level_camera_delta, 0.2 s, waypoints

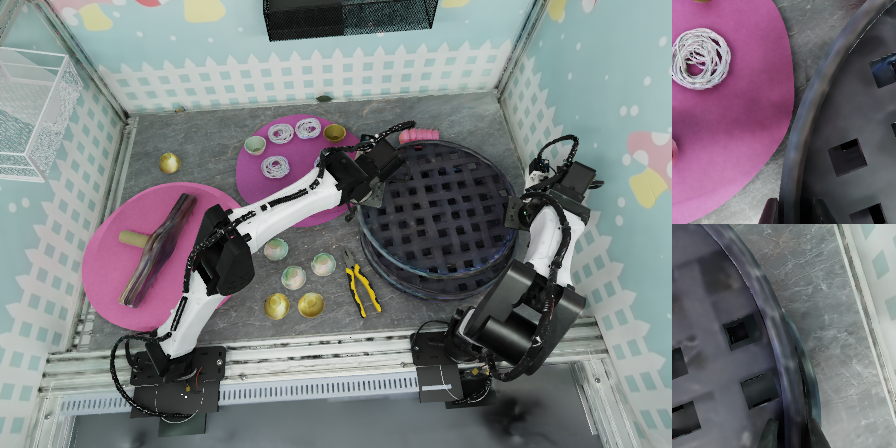R 393 781 424, 10 86 50, 98 0 -20, 17. L 42 781 492, 9 86 50, 98 2 -20, 18. Camera 899, -2 89 46, 100 2 0

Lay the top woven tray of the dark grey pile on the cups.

R379502571497500501486 L377501558497500500487
